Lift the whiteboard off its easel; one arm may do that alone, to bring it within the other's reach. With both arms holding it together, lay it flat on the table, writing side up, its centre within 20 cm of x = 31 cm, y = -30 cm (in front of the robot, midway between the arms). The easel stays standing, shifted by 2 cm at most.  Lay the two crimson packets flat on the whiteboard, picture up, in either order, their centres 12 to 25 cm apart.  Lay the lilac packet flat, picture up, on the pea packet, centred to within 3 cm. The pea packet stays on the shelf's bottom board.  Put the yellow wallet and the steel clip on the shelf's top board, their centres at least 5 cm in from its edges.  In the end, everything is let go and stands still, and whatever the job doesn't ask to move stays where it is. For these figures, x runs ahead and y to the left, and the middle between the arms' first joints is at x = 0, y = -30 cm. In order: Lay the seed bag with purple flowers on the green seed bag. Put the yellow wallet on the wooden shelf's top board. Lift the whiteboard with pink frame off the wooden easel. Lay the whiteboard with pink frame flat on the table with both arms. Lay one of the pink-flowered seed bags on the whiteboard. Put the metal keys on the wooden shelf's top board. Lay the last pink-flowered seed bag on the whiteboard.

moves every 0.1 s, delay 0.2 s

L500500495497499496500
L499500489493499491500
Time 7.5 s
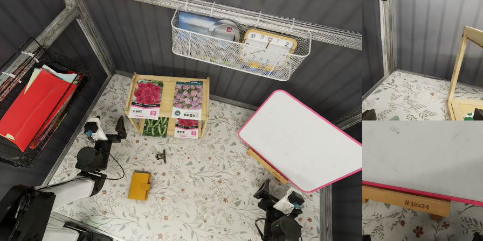C565 R596682262546536581586507449090 L432660327505498600600492494091

L500498483491498486495
L502493480491498483495
L510495478489500478493
L514502476486501473495
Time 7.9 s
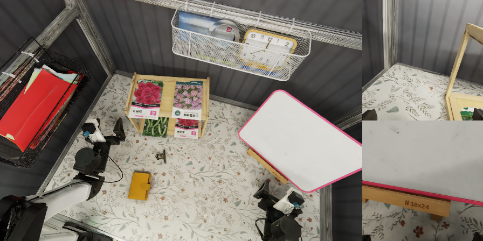C565 R596682262546536581586507449090 L432659323505503600598483496087

L531502474485503465489
L545501473485504457491
L559499476488500452488
L564492481490494449492
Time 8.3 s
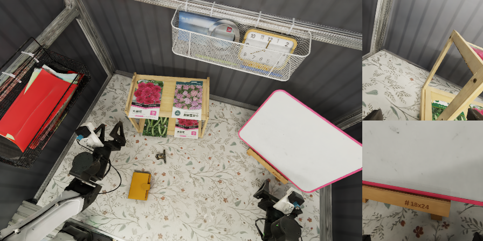C565 R596682262546536581586507449090 L442656314513512598589454494074

L568486486493487450488
L568484488494481451491
L569487488494478454493
L569487488495478457500
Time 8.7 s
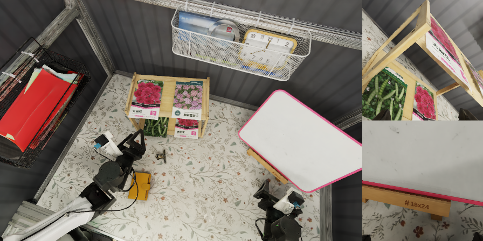C565 R596682262546536581586507449090 L469653306520516597559419501059

L567486490497481460500
L565487492498485463500
L550492503499489471500
L538496513499492479500
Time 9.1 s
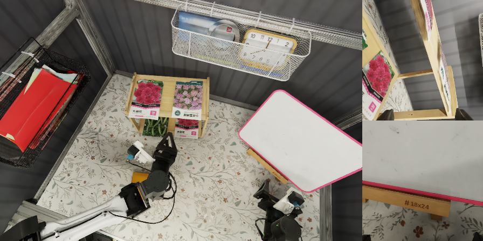C565 R596682262546536581586507449090 L498649300515514598522403511057

L518501522499494488500
L506503527499495495500
L498503521500496498500
L497501515
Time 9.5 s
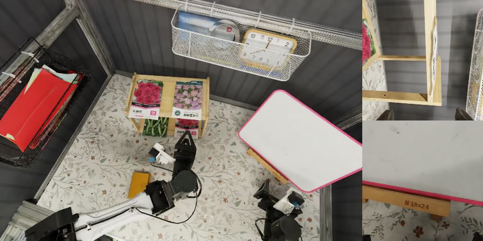C565 R596682262546536581586507449090 L509649304513513598505401513057

L501500506
L503498504
L503499504
L503498504
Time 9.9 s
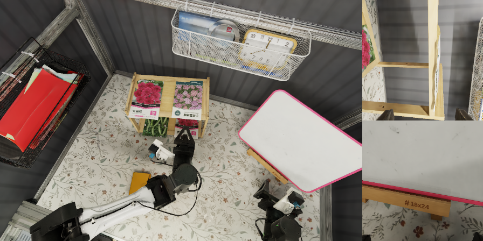C565 R596682262546536581586507449090 L507650306511513599505401513057

L502498504
L501498503
L500499502
hold
hold
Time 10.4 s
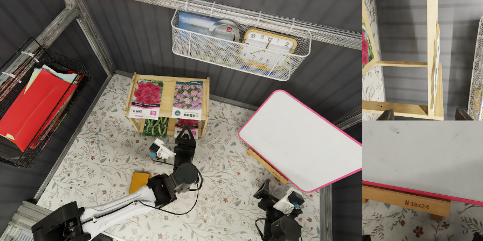C565 R596682262546536581586507449090 L508649307511513599505401513057

hold
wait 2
L499498512500498500500
L498498523500497500500
L498498533499496500500
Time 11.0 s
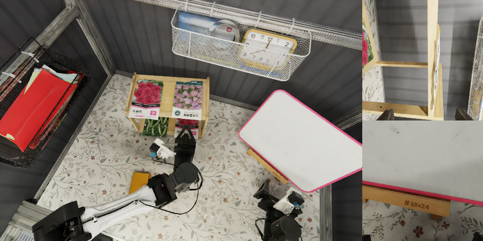C565 R596682262546536581586507449090 L508649308510513599504401512057

L498503535498497502500
L502506534498498503500
L504509532498499503500
L505510527498500504500
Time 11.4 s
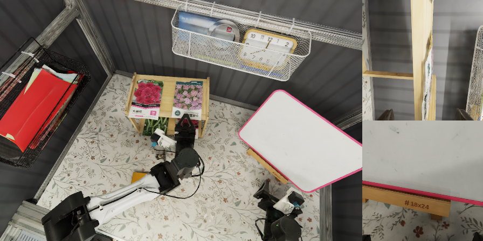C565 R596682262546536581586507449090 L508647320505511599500401511057

L504509523497500504500
L503511511497501504500
L502514501498501504500
L502517492498502504500
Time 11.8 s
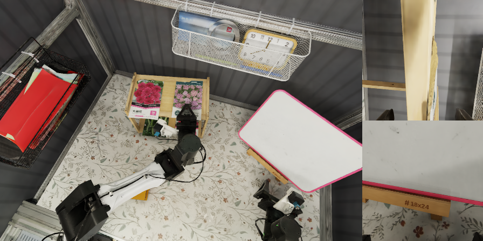C565 R596682262546536581586507449090 L509648329503512599500401512057

L501519488498501504500
L501518485498501504500
L500512484498501503500
L501507483
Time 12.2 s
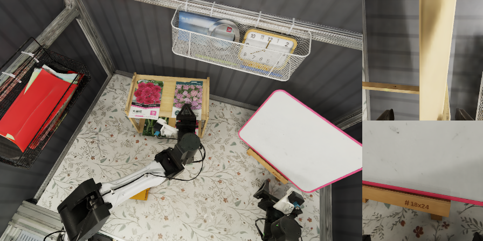C565 R596682262546536581586507449090 L508652329503513599501401513057

L501503481
L499495480
L498490479
L497483477500502502500
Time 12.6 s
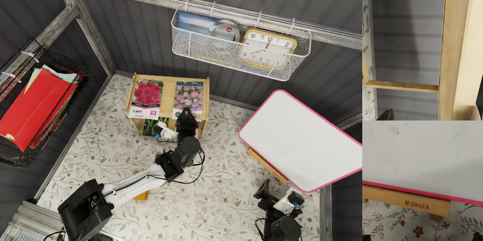C565 R596682262546536581586507449090 L508654326503513599502401513057

L496477476500502502500
L495476479500503502500
L495476482500503502500
L496484486499502502500
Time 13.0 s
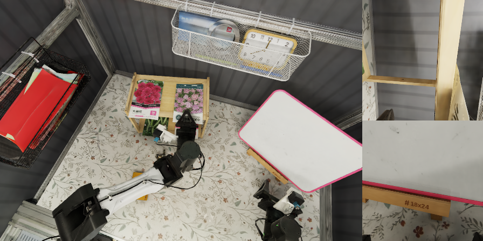C565 R596682262546536581586507449090 L509650322506513599501401513057

L498492488499502503500
L499497489499502504500
L500497490499502503500
L500497490499502503500
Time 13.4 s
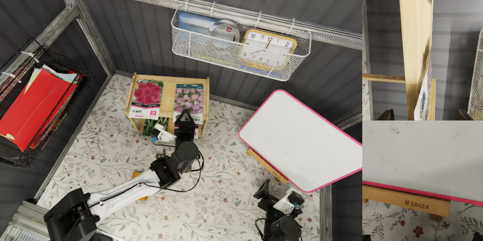C565 R596682262546536581586507449090 L508647321506513599501401513057

L500496490499502503500
L500495491499502503500
L499494494
L499496498
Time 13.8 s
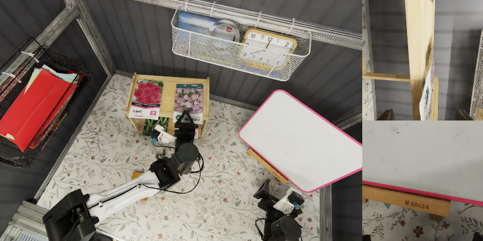C565 R596682262546536581586507449090 L508647319507514599503401514057

hold
L500503501
L500503500
L500503501
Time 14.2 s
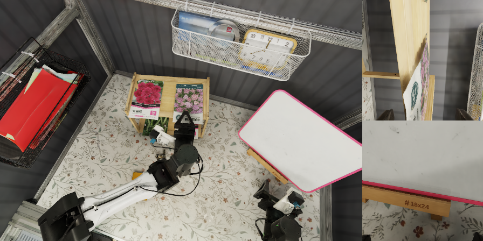C565 R596682262546536581586507449090 L507645319508514599504401513057

L500502501
hold
hold
L502500501500500500460
L504498501500500499460
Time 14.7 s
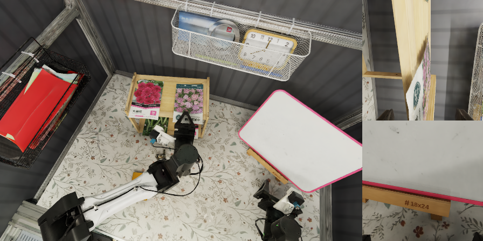C565 R596682262546536581586507449090 L507645318508514599504401514057

L505497501500501499463
L506496501501501499483
L506495501501501499495
L505495501
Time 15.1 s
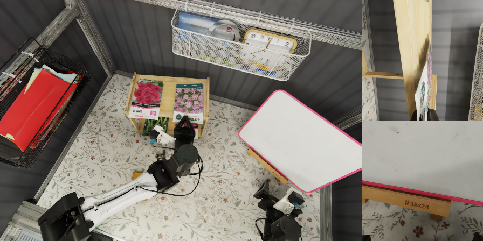C565 R596682262546536581586507449090 L508646318508514599505401514001

L505494501
L505494501
L505487496503500498500
L504480490506500498500
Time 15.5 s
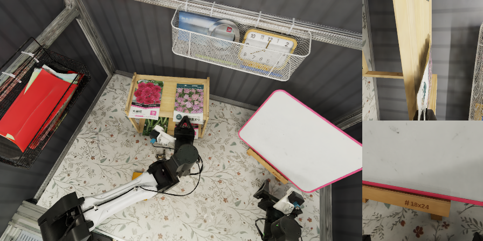C565 R596682262546536581586507449090 L508645318508514599505401514001

L502478487507500498500
L498475487508499498500
L493480492506498498500
L493483495504497497500
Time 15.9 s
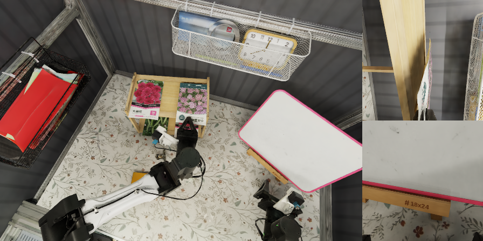C565 R596682262546536581586507449090 L510643316510511599506401511001

L492487497503497497500
L493491498502497498500
L494491498502498498500
L494491498502498498500
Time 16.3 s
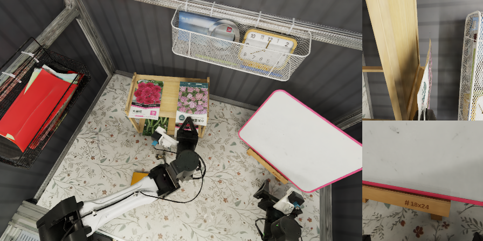C565 R596682262546536581586507449090 L510640315510508599506400508001

L495492498502499498500
L496495498
L498499499
hold
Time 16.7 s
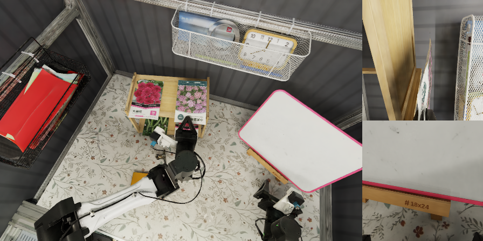C565 R596682262546536581586507449090 L509638314509506599503400506001

L501502500
L501503500
L501502500
L501502500
hold
L501502500
L501502500
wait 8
L496498485499498499500
L492494470499497499500
L489492448499496498500
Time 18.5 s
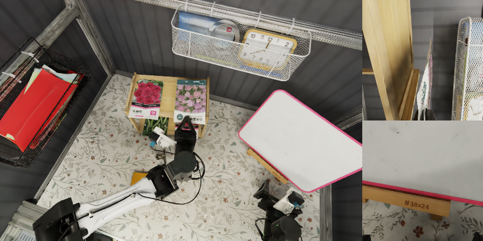C565 R596682262546536581586507449090 L509638314509506599504400506001

L487486435499495496500
L485486429499495496500
L485492429498495497500
L481505442496495497500
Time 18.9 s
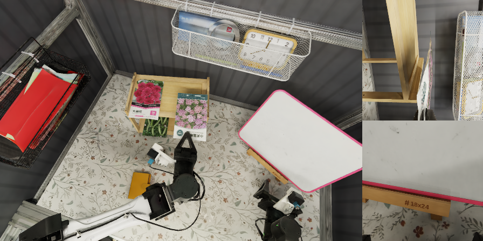C565 R596682262546536581586507449090 L508636293511508599505400507001

L479514454495496497500
L470531476494497498500
L465543490492499498500
L458552512491500498500
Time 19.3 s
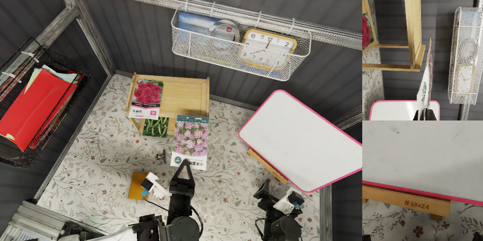C565 R596682262546536581586507449090 L505639274514512598503401511001

L458553527490502497500
L458548546491503497500
L463540554492505496500
L468531560494507495500
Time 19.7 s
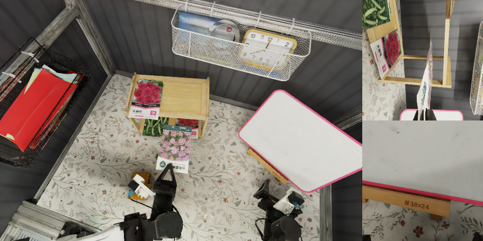C565 R596682262546536581586507449090 L489658281512523597509403522001

L471526563496508495500
L474527564497508496500
L475533563497508498500
L486530559498507499500
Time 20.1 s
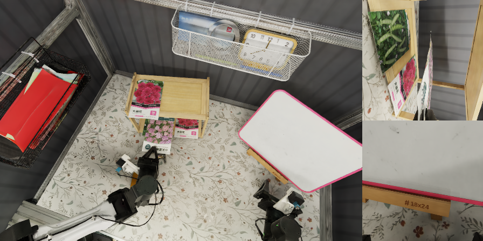C565 R596682262546536581586507449090 L474670302512530595506405530001

L496522556500505499500
L508512551502504497500
L512504548504503496500
L507510533502501497514
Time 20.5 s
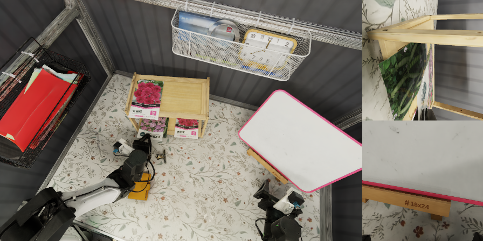C565 R596682262546536581586507449090 L468682317512537592510407536001

L502520519498500499508
L499519509493499500515
L497513507489498500508
L495502500491497498510
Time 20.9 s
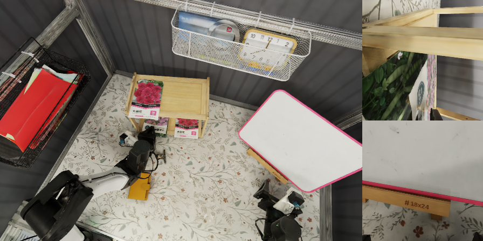C565 R596682262546536581586507449090 L471687325515538591510408537011

L493497491495497497500
L492497482497497497500
L493499478498498498500
L495499486
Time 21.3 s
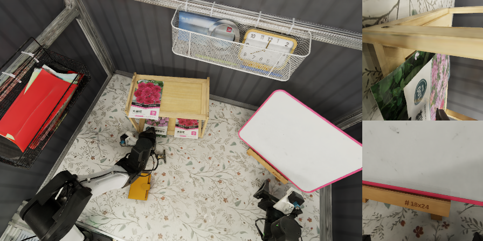C565 R596682262546536581586507449090 L470690322514546588511411545021

L497498494
L496496500501497498500
L495495502501496498500
L495495502501496498500
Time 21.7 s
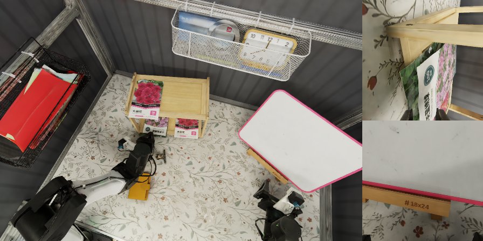C565 R596682262546536581586507449090 L470691318515548587512412546021

L496494502501496498500
L496494502501497498500
L497496502
L498498502
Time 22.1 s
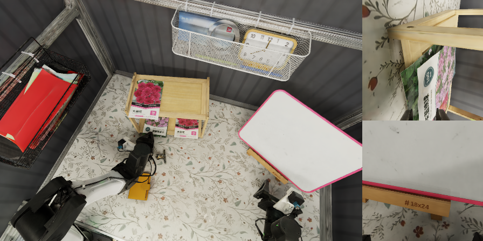C565 R596682262546536581586507449090 L469690318514547587510412546021

hold
hold
hold
R499497503492494495500 L499489495500500502500
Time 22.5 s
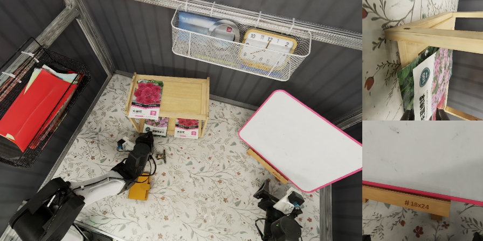C565 R596682262546536581586507449090 L469689318513547587508412546021

R497493505484488490500 L497478490
R500477514478481482500 L494467480499502507506
R503462520475476477500 L493465472499504512506
R504456523472472474500 L490483456496509526517
R503459520468470473500 L487503445493513538514
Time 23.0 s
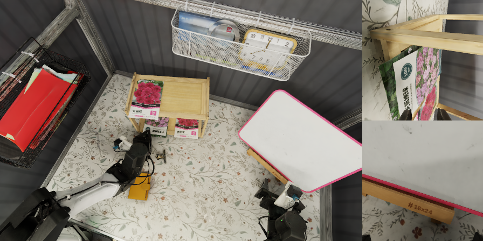C565 R597675267540542581591489460090 L468677315513544589509410543026

R501462517466469473500 L484519436491516547523
R501463515466469473500 L481522434491518550516
R501467514465470474500 L480522433493519551523
R502473512465470475500 L478520434494519551515
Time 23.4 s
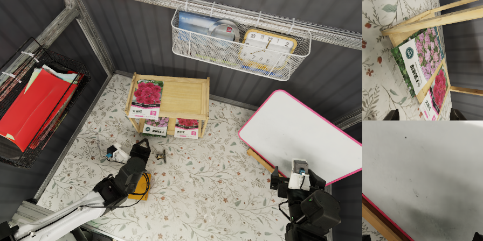C565 R600653278532550581590457491090 L466675297511550586544420541055

R502475509466472476500 L478522435495520551523
R502474508469472477500 L476522437496520551516
R503474509473475478500 L475523438497521550514
R504476512477477480500 L474523440499522549506
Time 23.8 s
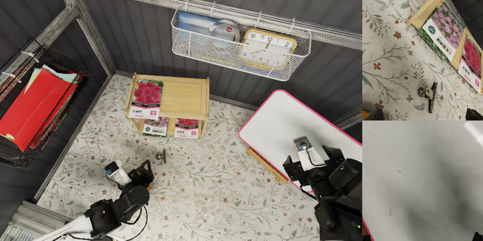C565 R603638286527561575576439522090 L464677278509555583577443529080

R508491514483483486500 L475522444500522545500
R512505515487489490500 L476521449501522540500
R513520511490494496500 L480517463502517531500
R513523511492497499500 L483514474502512523500
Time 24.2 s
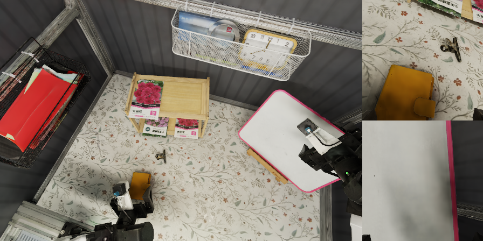C565 R608626295526566571555430545090 L462683256511559580598482500090

R510516505495499500500 L485509488503506516500
R506507502 L487505496503502511500
R502501499 L488504501503500508500
L489503502503500507500
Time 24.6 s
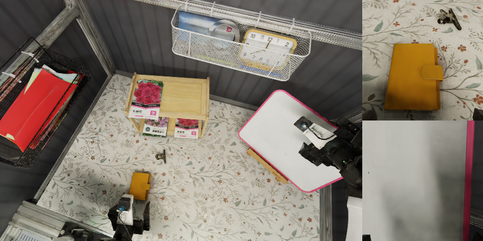C565 R611632298525570567554432550090 L460686249512560579599495489090

L490503502503500507500
L490503502503500507500
L492503501502500506500
L494502501501500504500
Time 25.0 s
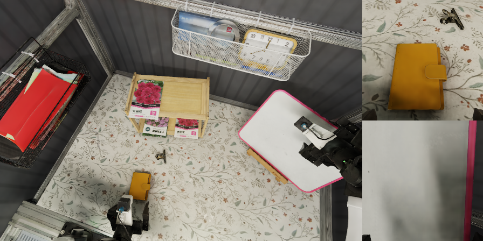C565 R611631298525570567553432550090 L459686249510559580599498489090

R500503500 L497500500
R500503500
R500503500
R500501500
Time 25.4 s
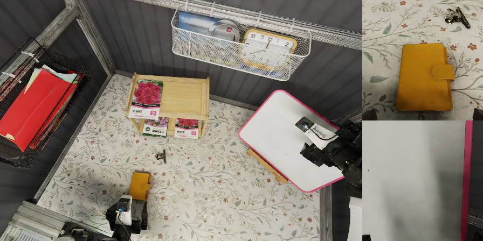C565 R611632298525570567554432551090 L457686249508559580599502489090

hold
hold
R504503504 L503508507
R508506509 L504517514500499500500
R512509512 L505524518
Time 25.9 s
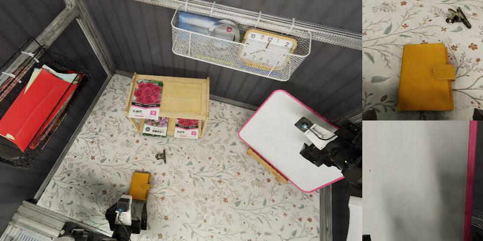C565 R611632298525570567554433551090 L457687249508559580599502489090

R513510514 L508525520500499499500
R510510511 L512521517499501497500
R507507509 L514518515499502496500
R503506505 L514515512498502495500
